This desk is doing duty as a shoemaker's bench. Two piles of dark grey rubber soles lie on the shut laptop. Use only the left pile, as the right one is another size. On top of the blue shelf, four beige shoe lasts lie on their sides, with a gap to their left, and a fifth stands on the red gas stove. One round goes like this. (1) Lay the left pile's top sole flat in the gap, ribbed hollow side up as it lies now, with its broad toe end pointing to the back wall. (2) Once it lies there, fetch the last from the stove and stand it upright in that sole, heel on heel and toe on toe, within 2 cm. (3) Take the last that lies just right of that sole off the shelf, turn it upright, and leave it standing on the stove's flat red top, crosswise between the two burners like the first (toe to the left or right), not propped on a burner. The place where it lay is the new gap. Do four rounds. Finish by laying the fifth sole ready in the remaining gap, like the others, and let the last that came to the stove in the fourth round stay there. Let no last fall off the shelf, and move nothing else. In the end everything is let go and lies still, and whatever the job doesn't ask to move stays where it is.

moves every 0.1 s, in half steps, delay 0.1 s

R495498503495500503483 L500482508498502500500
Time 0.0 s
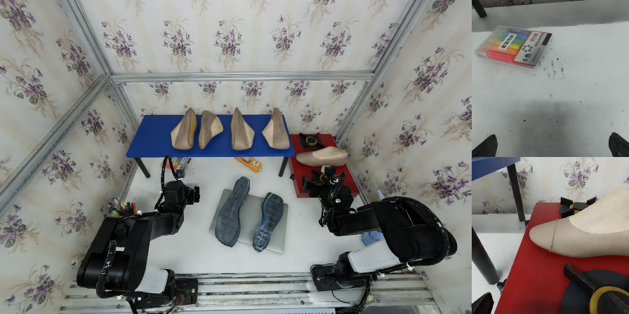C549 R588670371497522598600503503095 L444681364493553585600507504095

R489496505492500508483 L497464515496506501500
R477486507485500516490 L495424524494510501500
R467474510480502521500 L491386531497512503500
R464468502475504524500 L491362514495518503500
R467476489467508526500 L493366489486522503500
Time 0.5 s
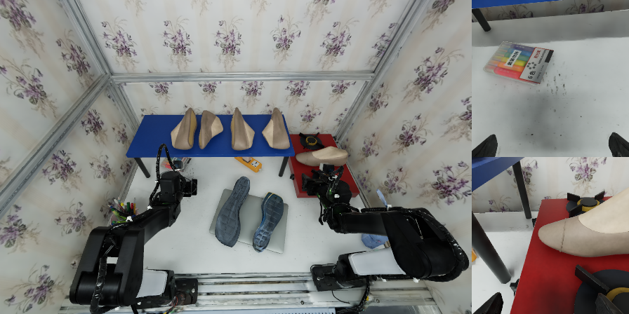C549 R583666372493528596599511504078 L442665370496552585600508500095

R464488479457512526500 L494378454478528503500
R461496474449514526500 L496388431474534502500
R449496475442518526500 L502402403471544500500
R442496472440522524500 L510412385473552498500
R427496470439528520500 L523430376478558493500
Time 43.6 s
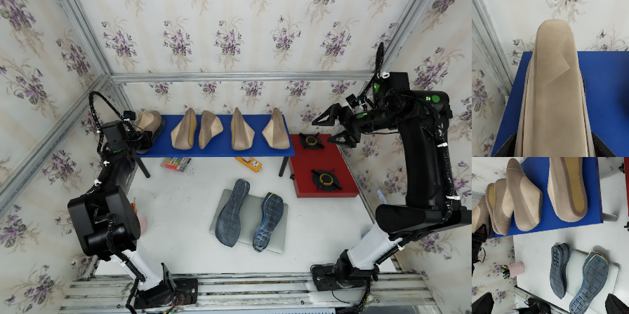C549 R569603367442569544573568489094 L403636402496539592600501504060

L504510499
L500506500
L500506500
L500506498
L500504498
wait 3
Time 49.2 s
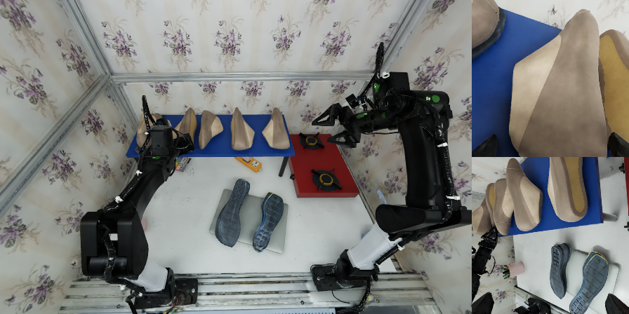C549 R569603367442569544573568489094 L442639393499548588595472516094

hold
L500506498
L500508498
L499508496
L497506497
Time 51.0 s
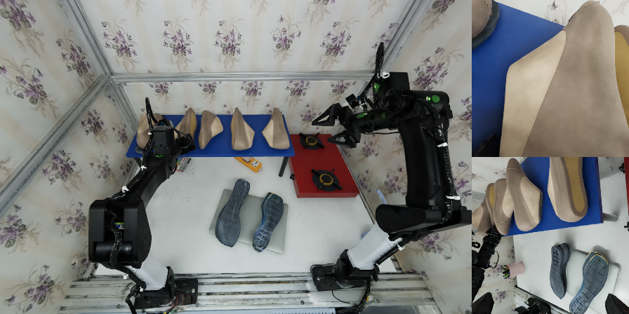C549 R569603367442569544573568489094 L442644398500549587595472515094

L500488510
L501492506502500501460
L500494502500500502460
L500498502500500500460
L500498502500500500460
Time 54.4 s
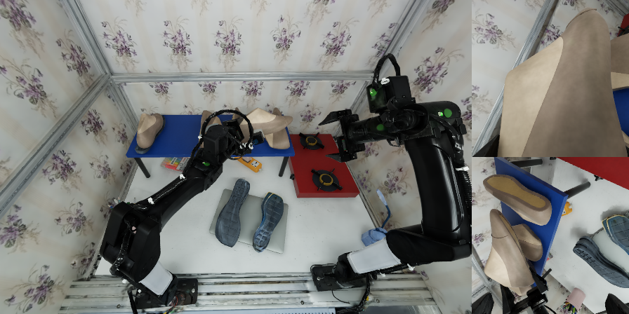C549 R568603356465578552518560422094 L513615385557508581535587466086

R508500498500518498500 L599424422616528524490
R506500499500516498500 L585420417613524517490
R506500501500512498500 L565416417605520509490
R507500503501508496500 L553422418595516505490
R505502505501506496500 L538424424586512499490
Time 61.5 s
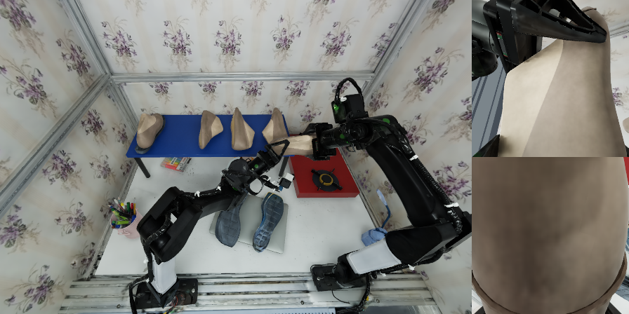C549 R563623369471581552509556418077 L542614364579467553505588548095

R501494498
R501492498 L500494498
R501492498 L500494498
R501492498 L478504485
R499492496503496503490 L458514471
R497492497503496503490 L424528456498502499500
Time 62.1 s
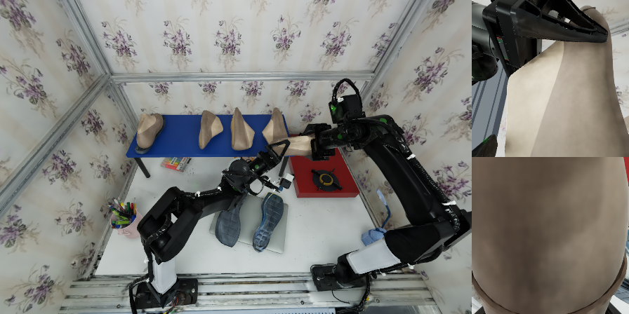C549 R562624368471582550509554417077 L541616362579467551505587549095

R499488502505498503490 L398538450
R500486508507500504490 L379536499472494504500
R502486508507502503490 L372536552450490507500
R502488508507502503490 L365542593426486509500
R495488505507500504490 L364586613398484513500
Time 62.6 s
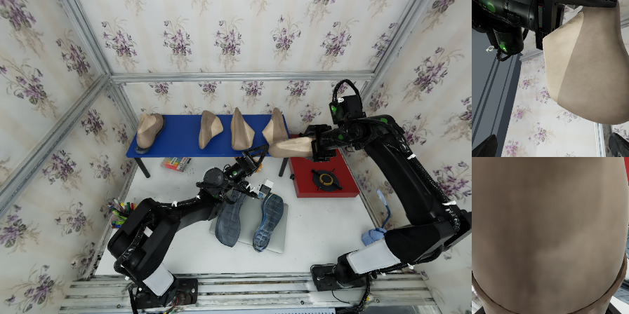C549 R563624368471582550510554416077 L521610358577463552508587549095

R516482509505500503490 L363618608377484510500
R543474511502502500490 L355630593365482502500
R589464514497506497490 L343630559358480492500
R618456514492508494490 L337624531356476482500
R636480520484508491490 L341624496356474472500
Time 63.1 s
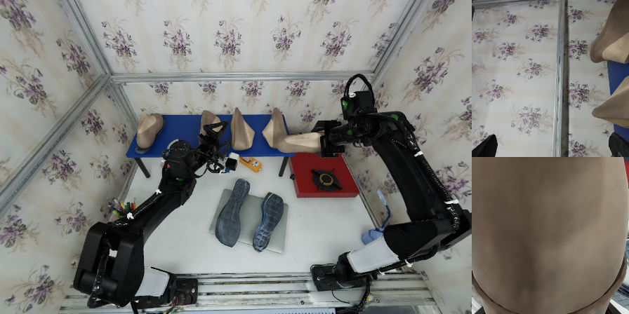C549 R577619373477581554504556418077 L487609375567493574510600501095

R638510520473506492490 L347622468358472463500
R609566534462500496490 L359622438360470452500
R583604549457496502490 L370616417362468446500
R548634555457492508490 L390608396368466436500
R524640558460490511490 L407598380373464431500
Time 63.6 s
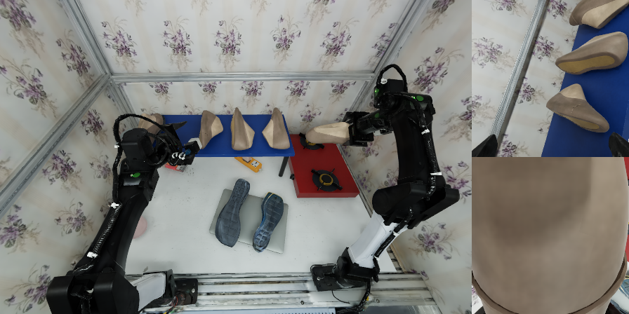C549 R605629387487590542499542409077 L457610368553521582538581455095

R511628549466492512490 L430592373383464428500
R506612542472494511490 L448582370391466429500
R500596527478496509490 L470578378402468430500
R502586518480498511490 L482574385409472433500
R500578510484498510490 L495570399420476438500
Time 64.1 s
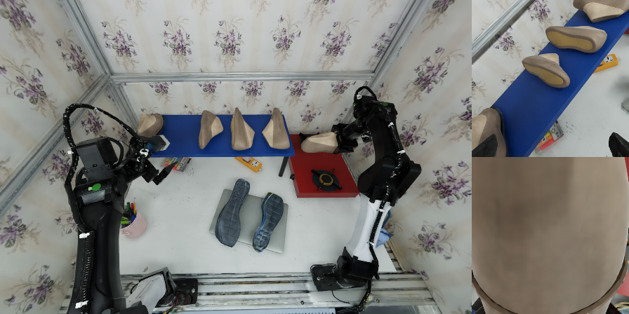C549 R609654398484595526500526403077 L445611350546537581570542441095

R497576507484498510490 L500566410427478443500
R492576502484498510490 L506562421437482449500
R487584497482498510490 L508556428442484454500
R483590490478498509490 L510554444450488462500
R481590488478498509490 L511552457458492469500
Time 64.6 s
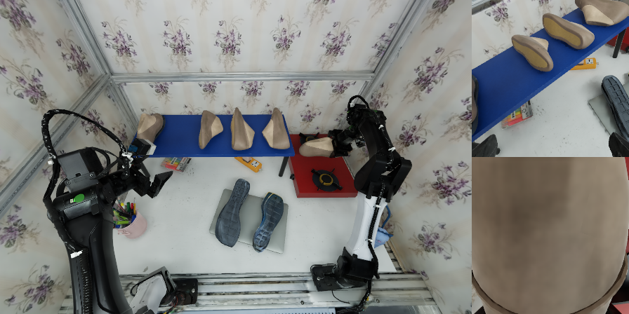C549 R611668402484596522499523403077 L443611340545543578581517444095

R481576488479498509490 L510554465461494474500
R484562483481498508490 L507552470464496478500
R485542479483498508490 L506550472466496479500
R484528475485498507490 L506550472466496479500
R483520471485498507490 L506546474469496481500
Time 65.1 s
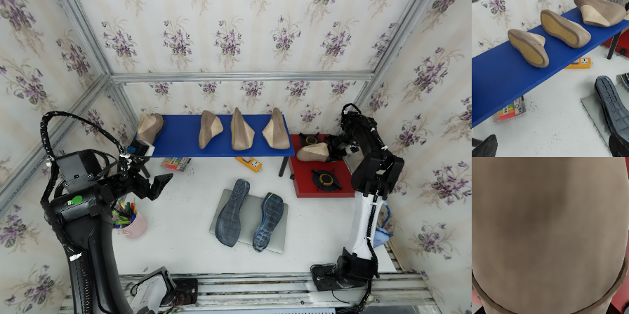C549 R612676404483596520499521402077 L443613339546545577582512444095

R483518471483498508490 L509542477471498482500
R483514469483498508490 L510536481476500485500
R483512469483498508490 L509530484481500490500
R483510471485498507490 L507522486488500493500
R486510475487498507490 L506516490493500496500
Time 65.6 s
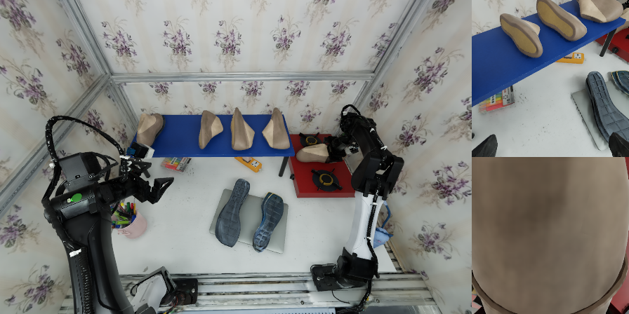C549 R611677403483597518499518402077 L444617336548549572583500444095

R487508480489498507490 L503508493
R491506488493500506490
R494502493 L501496498
L502494500
L500496500
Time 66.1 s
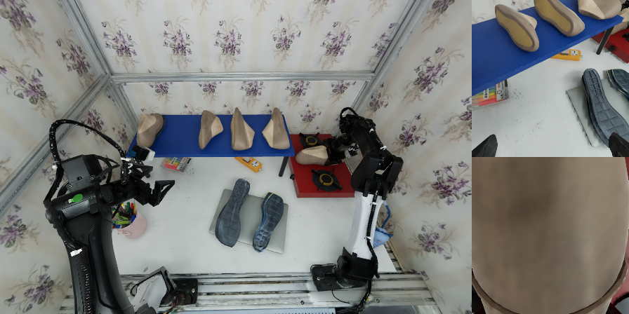C549 R610679400479597513499513401077 L444618335549550571583498444095

hold
R499498504
R499498504
R499498504
R501498504
R499498504
R501498504
R501498504
R501498504502500500519
R501498504502500500519
R500498502502500500517
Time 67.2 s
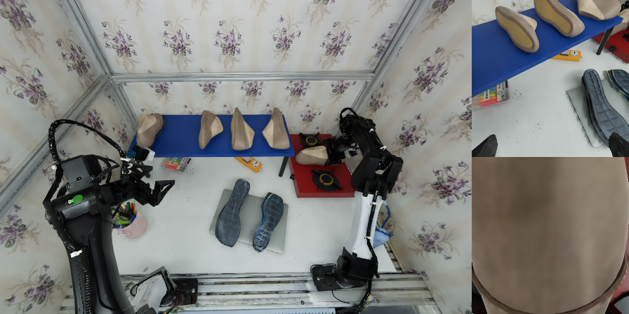C549 R609678401479597514499514401085 L444618335549550571583498444095

R503506495
R504510489495500495500
R504510489493500496500
R509486484493500497500
R512460481495500497500
R516414480505500495500
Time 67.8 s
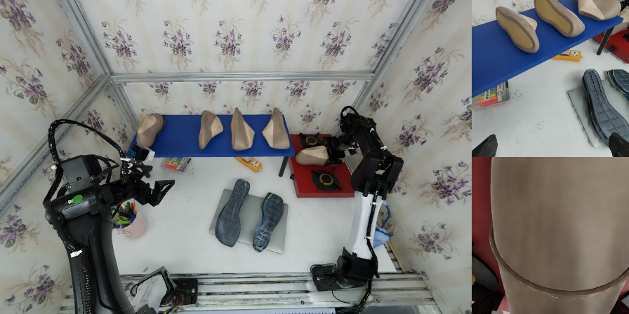C549 R609675401478596515499515401094 L444618335549550572583498444095

R518382479513500495500
R484372465518496490484
R448360452525492486484
R418390422516486482491
R393426410508482480500
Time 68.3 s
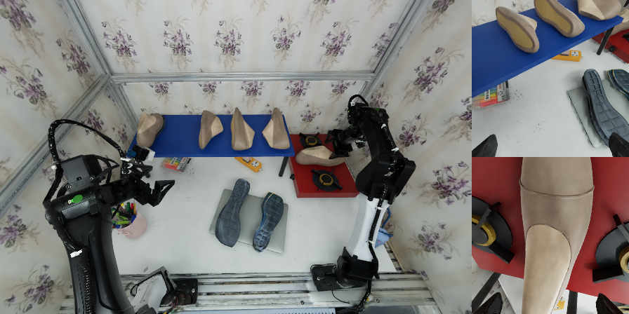C549 R605657395481596522502523403079 L444618335549550572583499444095

R395472399500480475500
R407500392496482472500
R411512397496478466500
R408510410501474459500
R393514436507466451500
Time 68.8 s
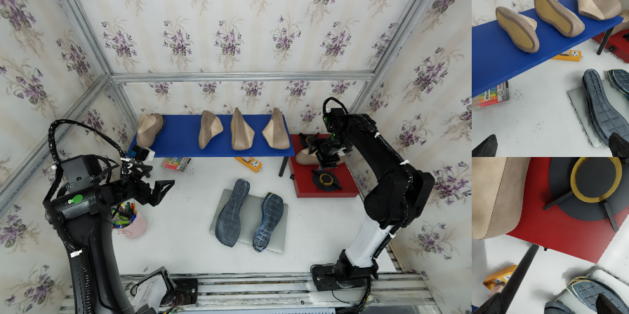C549 R577653370493598516528517406079 L444618336549550572583498444095

R385520455510462444500
R380520476518460443500
R380522489521462442500
R380526497524464445500
R377520502529466448500
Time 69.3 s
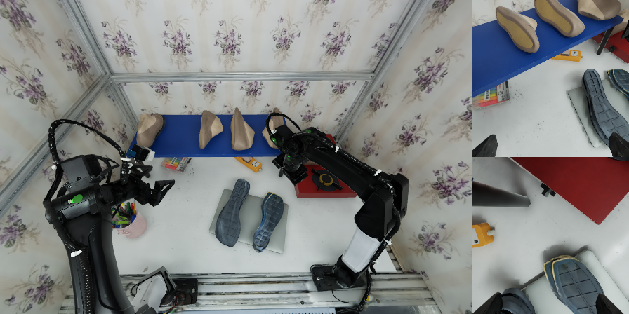C549 R546657360516596525564509423079 L444618336549550572583498444095

R379510493533468455500
R381504484536468459500
R396504475535470463500
R409504472533474466500
R426502472532478470500
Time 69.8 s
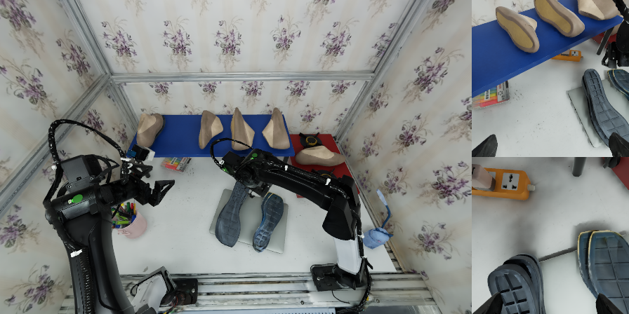C549 R519661353524586545582507444079 L444618336549550572583498444095

R437500476531480474500
R454500478528484477500
R463498484525488482500
R473498490521492485500
R478498493519494485500
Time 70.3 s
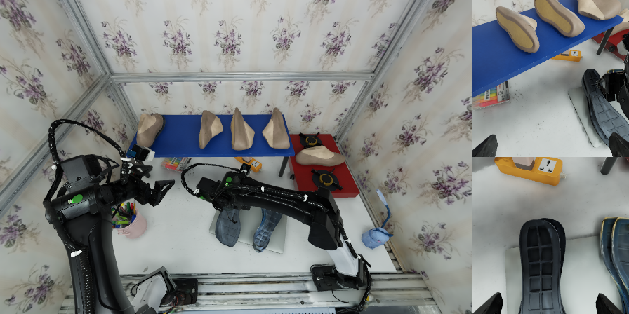C549 R504662344523576561591505459079 L444618336549550572583498444095

R490498502513498487500
R499498506512500489500
R509498512508502490500
R511500512508502490500
R511500512508502490500
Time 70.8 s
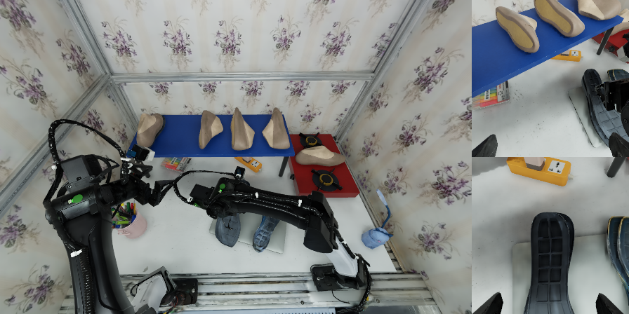C549 R501662343523574563592505461079 L444618336549550572583498444095

R511500512508502492500
R509500510506502492500
R506502507503502495500
R503502503
hold
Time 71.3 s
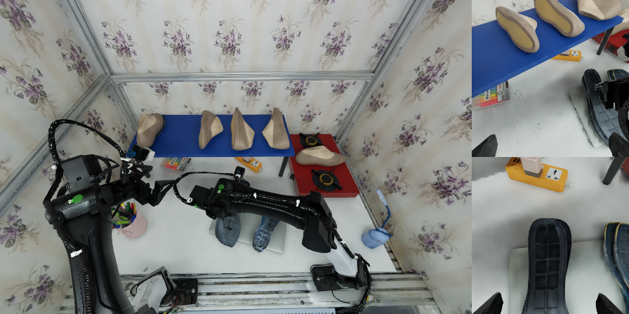C549 R503662344527571565592502460079 L444618336549550572583498444095

hold
hold
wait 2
R501512514511500495500
R505526530524502490500
R507548541536502486500
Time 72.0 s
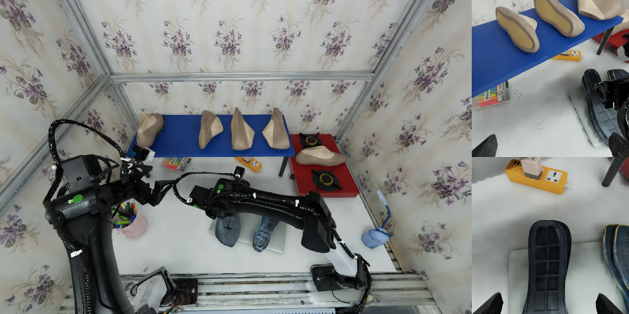C549 R503661346527568568592503460079 L444618336549550572583498444095

R508570545541504480500
R504574536536502486500
R500566525531502491500
R499546515524500497500
R498534509518500500500
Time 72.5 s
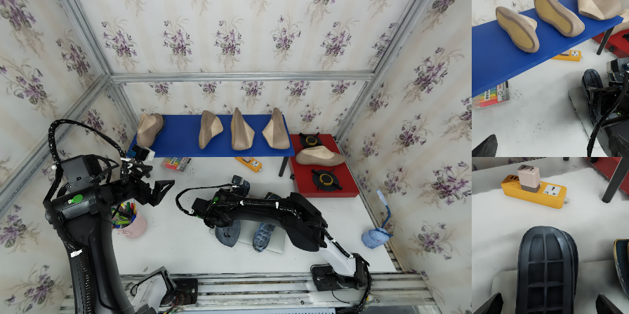C549 R504674351535552578591500459079 L444618336549550572583498444095

R499522506513500501500
R500514502508500500500
R502512500
R503512497
R503512497
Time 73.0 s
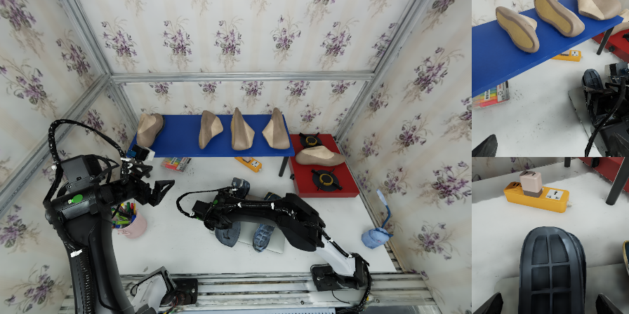C549 R504676352535547581591504459079 L444618336549550572583498444095

R505514497
R503512497500500498460
R501508496500500498460
R500504498500500500460
R500502498500500500460
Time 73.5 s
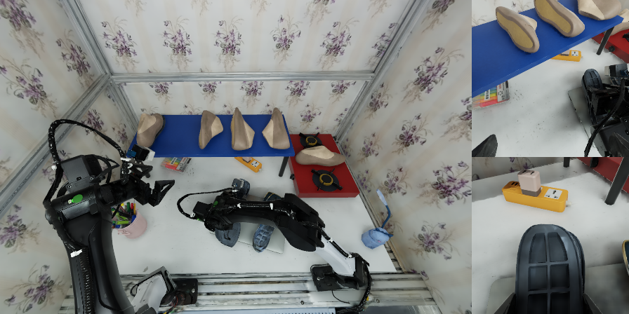C549 R504677352535546581591503459053 L444618336549550572583498444095

R500502498500500500460
R500502498500500500460
hold
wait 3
R500476498494500501490 L515498501500504502486
R500448498488498503490 L529498500501510506486
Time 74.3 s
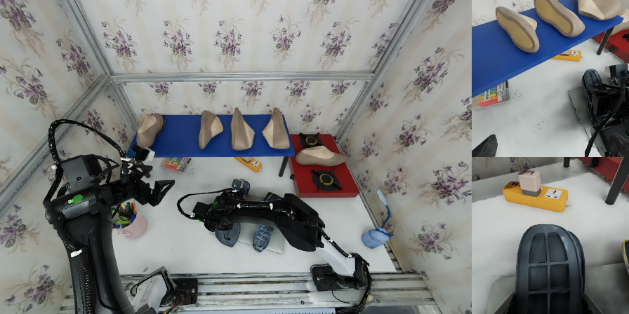C549 R504677352535546581591503459053 L444618336549550572583498444092

R511416502476496503490 L551496499505516511493
R518382506467494508490 L563496496507520515500
R550376511452482507490 L576492491514522517500
R580378517444474507490 L581492485516522517500
R593406511439454504490 L585496476517526519500
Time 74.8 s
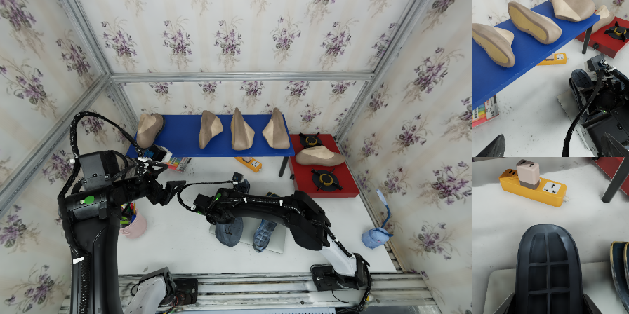C549 R510668352533562571593493464053 L460615333559549565570509429081

R579440502439438504490 L582500473517528521500
R528464489445416509490 L556508469518530523500
R484464483452402515490 L535516465516532527500
R443446482465390525490 L508520465515530527500
R424430483476384530490 L499524461510534526500
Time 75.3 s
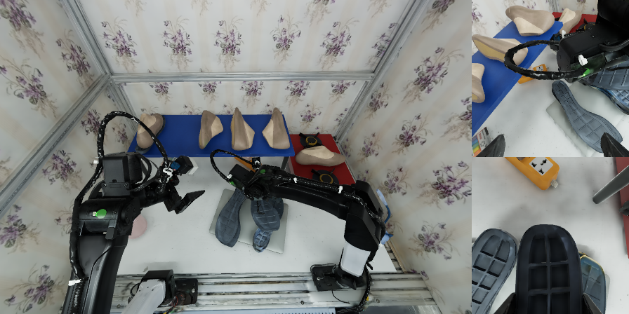C549 R524664351515583553598482500053 L472614327566549557552524418081

R414412481490382535490 L493512459511534520500
R410400482498382537490 L488504458511534514500
R407386478511382540490 L489500460510532508500
R404374477519382545490 L493496459511530502500
R406354476530382551490 L495480460516528496500
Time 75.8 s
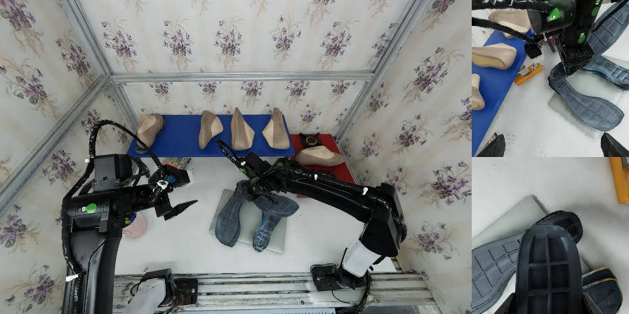C549 R511659347472590534575497566053 L468614322570552550534537413081

R408338476537384555490 L495470460519524492500
R414320475548388559490 L497448470529518485500
R418306472556390563490 L499432480536512479500
R429304469560398564490 L514446489527510482500
R441304468560404566490 L524464497515510486500
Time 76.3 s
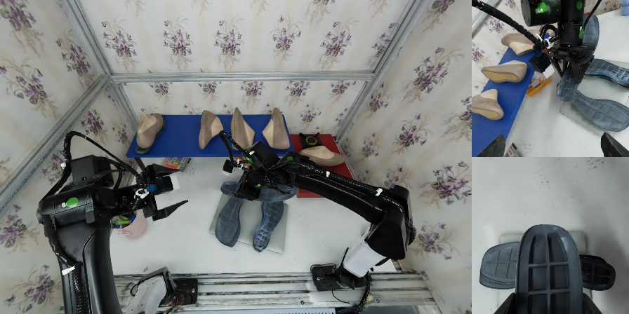C549 R500646341441579517523496597053 L464605320575538553532550419081

R454314470560416564490 L531486501504508491500
R462320470558424563490 L532500505495504495500
R470330470555436559490 L529510510489500496500
R475334473552444556490 L522520517484496500500
R482342475547452553490 L518526523480494503500
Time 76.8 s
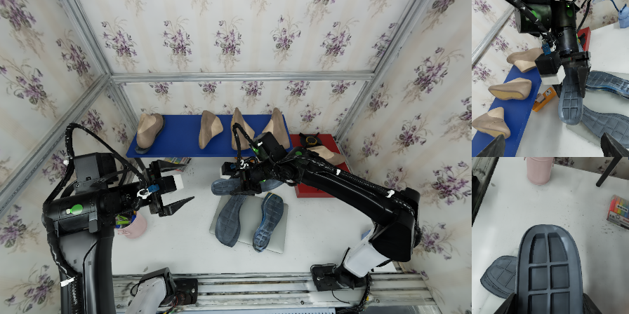C549 R494634337424565504488480597053 L471602320580535550528552419081

R487346478543460552490 L518528523480492503500
R493358485536470547490 L516530523481492504500
R495368489530478542490 L514532524481490504500
R496376491527482539490 L509528522484490504500
R496380493525484537490 L507528521484492504500
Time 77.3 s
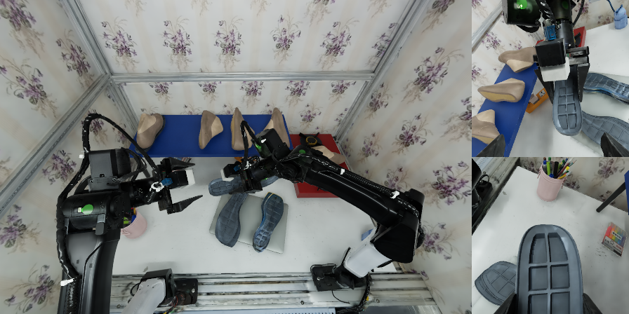C549 R493630335420560499478472593053 L475604322579539547527547416081

R496380493525486537490 L502524516486492503500
R496380493523486538490 L499522513490494502500
R496390493522488534490 L497518507493494504500
R496418491516490525490 L499516504495496503500
R494460493507492515490 L499518504492496502500
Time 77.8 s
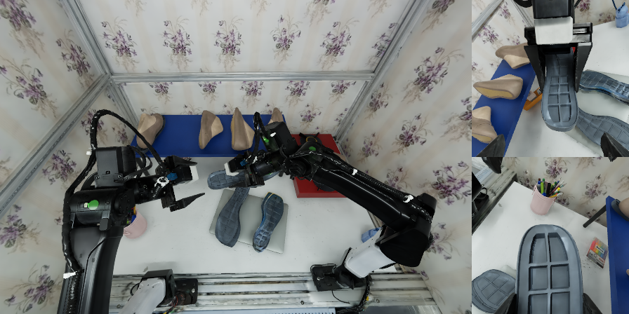C549 R493615334412548501479459589053 L475606324578541547528545415081

R495498497 L501516504492496502500
R497518503 L501516504494496501500
R497522505497502495490 L499510502
R497522507497502495490 L499506502
R499522506497502495490
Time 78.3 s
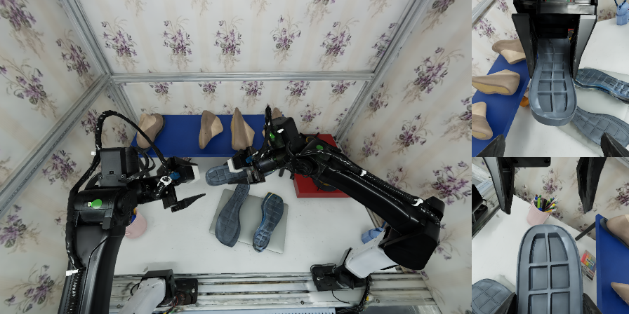C549 R493612333410544499478457587053 L475608324577543547529542414081

R497520505497502495490
R499520504497502495490
R499518504497502495490
R500514502
R502508501
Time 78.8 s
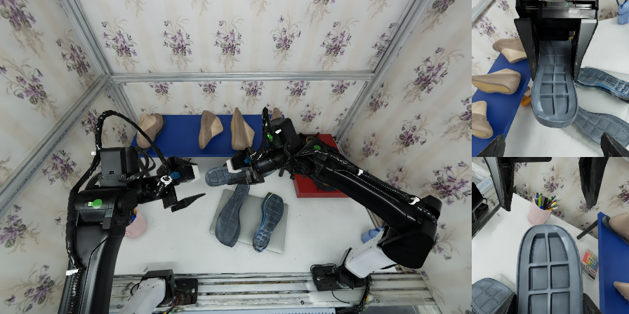C549 R492614334411545499478458588053 L475608325577543548530542414081

R502504500
hold
hold
hold
hold
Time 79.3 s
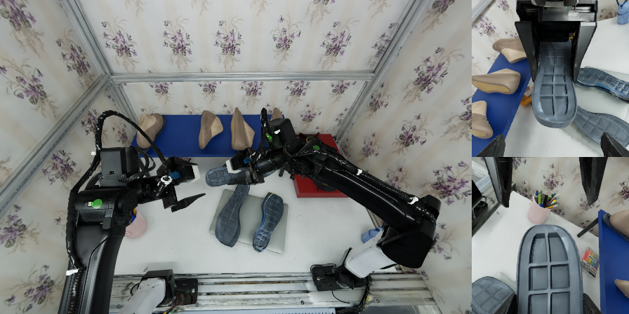C549 R492615334411546500478458588053 L475608325577543548530542414081

hold
hold
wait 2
L513502503502500501500
L524506507504500501500
L537514518
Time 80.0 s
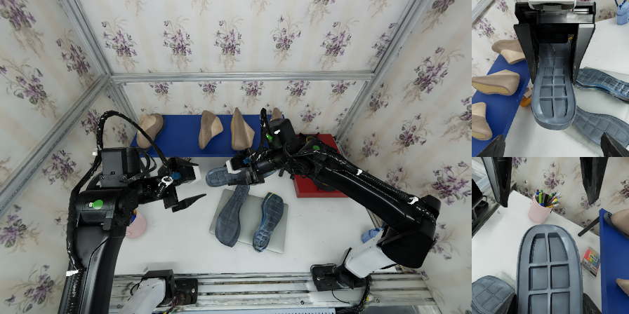C549 R492615334412547499478459588053 L478609324578543546527543414081

L540516532506494501500
L539516542506492501500
L534512548506488501500
L523504546506488501500
L518504543504488501500
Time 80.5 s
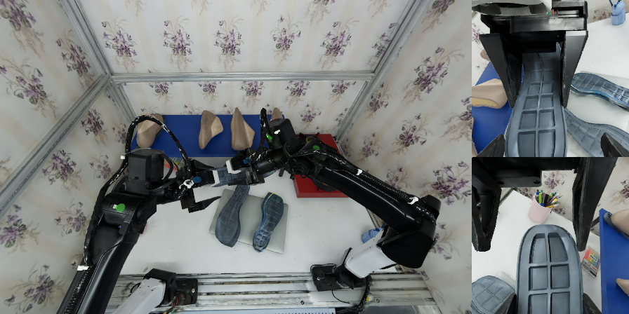C549 R492615334412547499478459588053 L487614326578544544524543413081

L506500536504490499500
L500500525504492499500
L496496517504492499500
L495496513502494500500
L496496511
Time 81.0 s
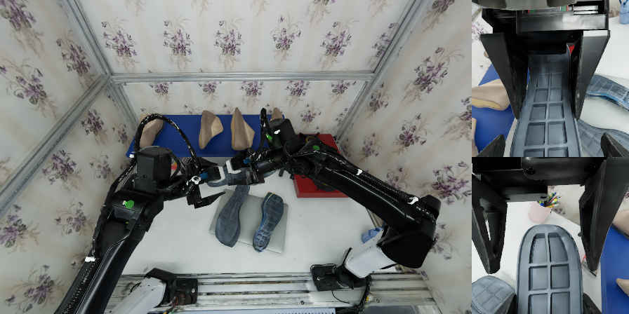C549 R492615334412547499478459588053 L488615330577543547527544415081

L496496511
L498498509502496501460
L497498507500496502460
L499498504500498500460
R499496502 L500500502500500500460
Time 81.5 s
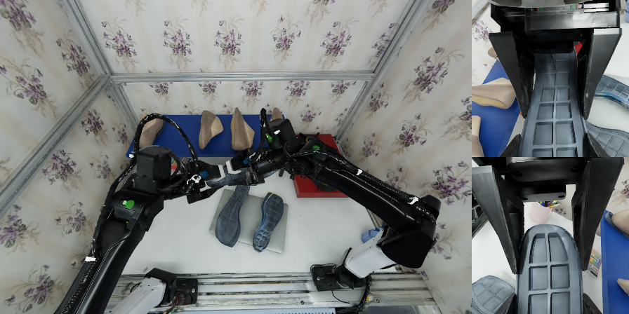C549 R492615334412547499477459588053 L488614331576543549528546416053

L500500502500500500460
L500500502500500500460
hold
hold
R500496502
R500496502
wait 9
R498498500500500502524
R498498500500500502524
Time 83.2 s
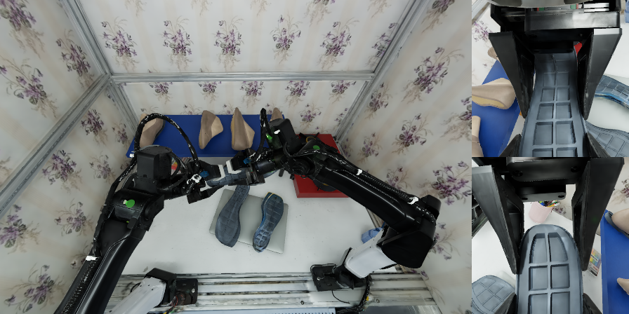C549 R492615334412547499478459588054 L488614331576543549528545416053

R498498500500500502521
R505512495495500495500 L501488496
R508522492492500492500 L504480493507504496490
R508522492492500492500 L504480493507504496490
R531508493492500494500 L504480493507504496490
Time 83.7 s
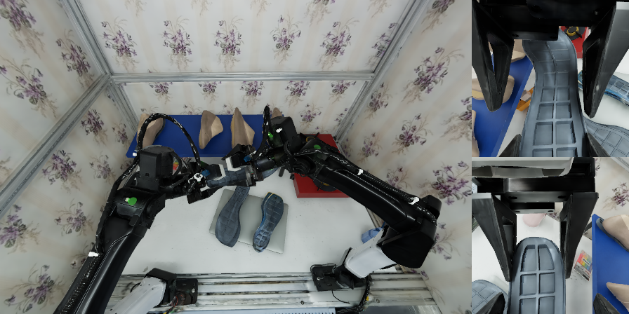C549 R491612335410543501479455587075 L487617332574546549529543415053

R552494494494500493500 L504482493507504496490
R585470497495502495500 L503484495505504497490
R608452498495502497500 L504488499503504497490
R604450523476518495520 L504492501
R588462545457534493520 L502494501
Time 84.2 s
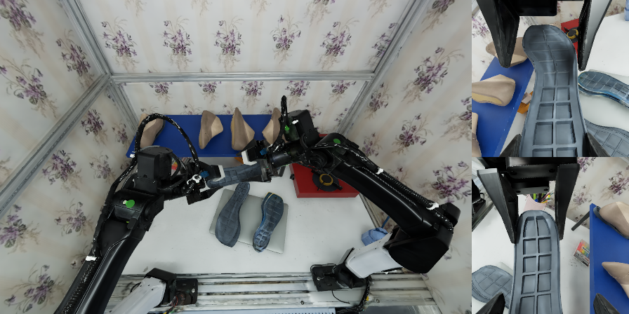C549 R507606339411545506485458589084 L488615331576544548529544415053

R568488564439550492511 L487484522497486497490
R557518577422560489500 L469478542492472494490
R557538585413568489500 L437464572485448487490
R562540590414574491500 L407460597476428485490
R572536588417578495500 L380458612472412478490
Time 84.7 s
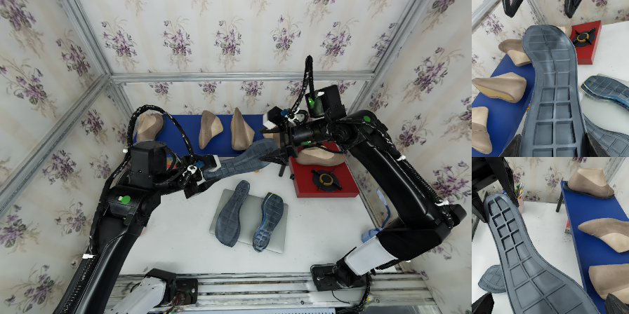C549 R519600353415550520515487598094 L484609336572541556541541418053

R577532585418580498500 L364460612469404472490
R580540582420582500500 L350482606470402466490
R584550581418584502500 L343496604473400463490
R588562578421584504500 L354530597480410466490
R590566578423586505500 L365546593487420468490
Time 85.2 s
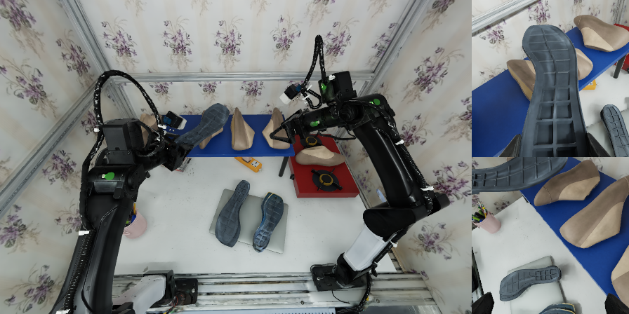C549 R535602370428560535559527576094 L459602357540542581584518449053

R595572575426586507500 L388562577494436475490
R597574574428588510500 L404576565497446480490
R603580571431590512500 L422576553501456485490
R606586570433590511500 L430564545504462489490
R609592565435590513500 L440542534507468494490
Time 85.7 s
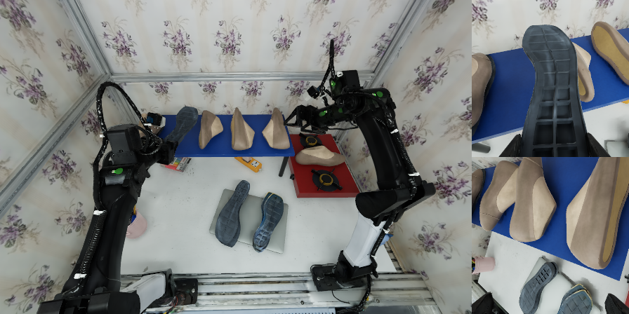C549 R554612384445571543583553519094 L443616368519544588597502478053

R611596565438590514500 L445530527507472496490
R615604555440592514500 L457516520506480499490
R619608553442592513500 L466512514504484501490
R621610544444592515500 L472512511503486503490
R622616540444592515500 L475514508501488504490
